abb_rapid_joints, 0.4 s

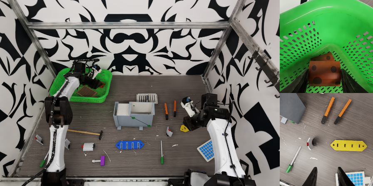R joints -10 69 63 -64 -14 -32, 261 -307 175, 38 17 -91, 42 -91 0, 32. L joints -1 151 136 -38 24 30, 633 223 55, 52 -41 -75, -62 -78 0, 53. Camera -108 -57 884, 62 -1 -79, -1 -100 1
T_ROB_R: MoveAbsJ [-10.1,68.5,62.7,-63.6,-14.0,-32.3], vmax, fine, tool0;
T_ROB_R: g_MoveTo 32.0;
T_ROB_L: MoveAbsJ [-0.7,150.6,135.9,-38.4,24.2,30.0], vmax, fine, tool0;
T_ROB_L: g_MoveTo 53.4;

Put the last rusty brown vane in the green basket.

T_ROB_R: g_MoveTo 31.8;
T_ROB_L: MoveAbsJ [-0.6,151.6,134.6,-33.0,26.1,29.0], vmax, fine, tool0;
T_ROB_L: g_MoveTo 12.4;
